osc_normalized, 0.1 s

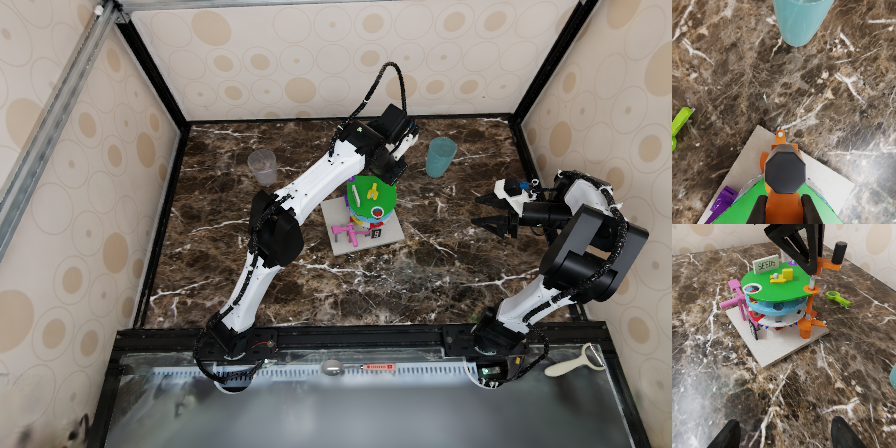R 274 -294 179, 33 87 -38, 94 -35 0, 58. L 395 -93 178, 33 -36 -87, -73 -69 1, 19. Camera -150 43 923, 47 1 -88, -2 -100 -2

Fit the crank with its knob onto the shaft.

[0.000, 0.000, 0.000, 0.000, 0.000, 0.000, -0.25, 0.000, 0.000, 0.000, 0.000, 0.000, 0.000, 1.00]
